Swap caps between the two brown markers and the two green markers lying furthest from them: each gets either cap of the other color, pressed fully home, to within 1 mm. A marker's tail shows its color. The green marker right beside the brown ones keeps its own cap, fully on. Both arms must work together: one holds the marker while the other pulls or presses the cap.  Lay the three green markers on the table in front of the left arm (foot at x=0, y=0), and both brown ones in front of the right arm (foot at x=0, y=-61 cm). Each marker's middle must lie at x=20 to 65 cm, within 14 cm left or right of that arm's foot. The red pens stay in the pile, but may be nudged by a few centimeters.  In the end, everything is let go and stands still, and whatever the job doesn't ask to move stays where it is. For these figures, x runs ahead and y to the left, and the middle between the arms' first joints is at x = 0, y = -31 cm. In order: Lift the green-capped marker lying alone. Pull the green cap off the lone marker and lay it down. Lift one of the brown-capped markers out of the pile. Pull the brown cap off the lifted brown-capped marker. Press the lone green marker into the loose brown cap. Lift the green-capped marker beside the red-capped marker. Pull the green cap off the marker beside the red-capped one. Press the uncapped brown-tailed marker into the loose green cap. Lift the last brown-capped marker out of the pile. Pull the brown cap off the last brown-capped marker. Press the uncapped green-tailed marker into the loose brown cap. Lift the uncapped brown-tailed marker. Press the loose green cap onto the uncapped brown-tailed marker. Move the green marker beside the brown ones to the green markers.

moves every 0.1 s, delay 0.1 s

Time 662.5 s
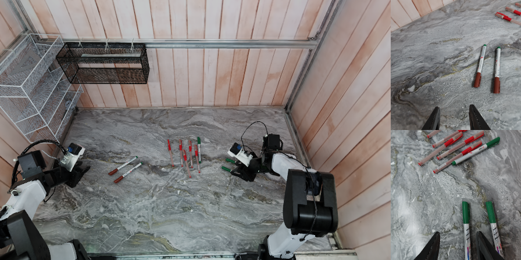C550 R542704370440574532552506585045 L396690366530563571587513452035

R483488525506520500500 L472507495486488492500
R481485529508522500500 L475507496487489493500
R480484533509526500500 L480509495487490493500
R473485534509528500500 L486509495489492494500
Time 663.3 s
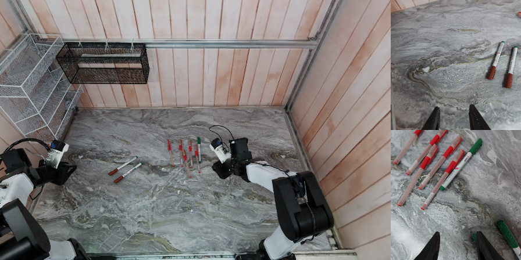C550 R525708376462578549582503558045 L384689365523569569594503466035

R475486541511533502500 L498508498494498497500
R481477540513526504500 L499507498495498497500
R484474537514524504500 L500505498496499498500
R486476533512521504500 L500502499
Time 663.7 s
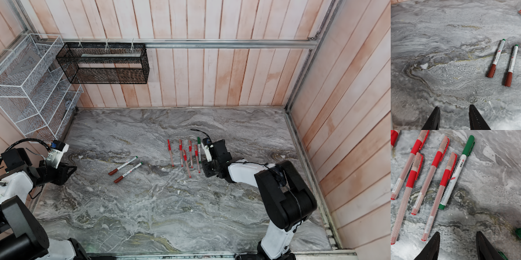C550 R517711381480580557594499534045 L383691365524571566594499467035

R482478530511518503500
R483480527510515503500
R488481523510513503500
R490482520509512503500
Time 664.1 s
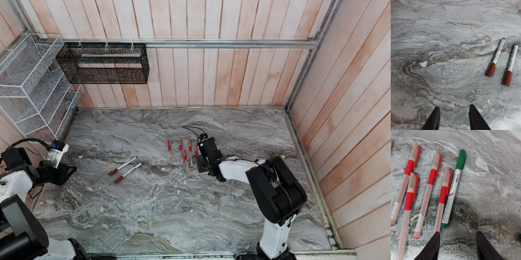C550 R513711385487578561597498523045 L383691365524572565595498467035

R489482519509511503500
R486481520509510503500
R485481520509510503500
R488482518508508503500
